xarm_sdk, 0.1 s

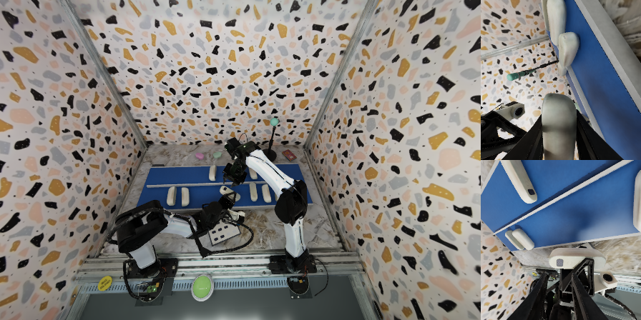R 309 -18 194, -4 37 -93, -37 -87 -33, 34. L 281 -36 118, 81 -53 -25, -4 36 -93, 36. Camera -139 -40 873, 66 -4 -75, -3 -100 3
right.set_servo_cartesian([308.8, -18.3, 193.6, -160.2, 9.8, -19.5])
right.set_gripper_position(308)
left.set_servo_cartesian([280.6, -36.3, 117.9, -104.8, 15.8, -127.3])
left.set_gripper_position(327)

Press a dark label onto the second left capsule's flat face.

right.set_servo_cartesian([336.1, -80.4, 188.4, -164.8, -2.0, -12.3])
left.set_servo_cartesian([296.5, -21.3, 115.0, -105.9, 10.3, -122.4])
left.set_gripper_position(173)
